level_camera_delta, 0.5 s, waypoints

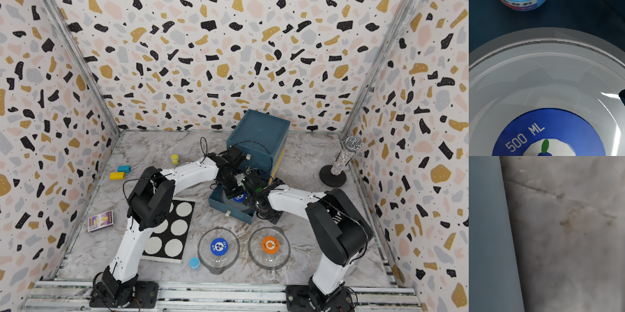R 110 844 441, 6 93 35, 83 15 -54, 94. L 17 833 501, 34 94 9, 29 -1 -96, 0. Camera 866, 0 77 64, 100 0 0

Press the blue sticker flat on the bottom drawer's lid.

R511434514518498504501 L495440501511494476500
